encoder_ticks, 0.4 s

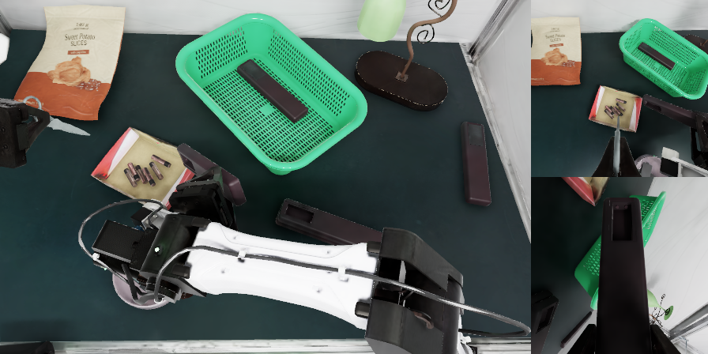R joints 72 121 97 -60 66 -30, 274 46 164, 89 -24 -40, 46 29 84, 47. L joints 3 63 75 -56 20 6, 296 268 303, 69 -30 -66, -25 -95 17, 4. Camera -7 6 728, 47 -5 -88, -1 -100 5
2869,3419,3147,1370,2803,1706,47,2086,2762,2897,1408,2280,2115,4

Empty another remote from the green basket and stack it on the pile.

2844,3154,2898,1484,2574,1754,0,2086,2762,2897,1408,2280,2115,0
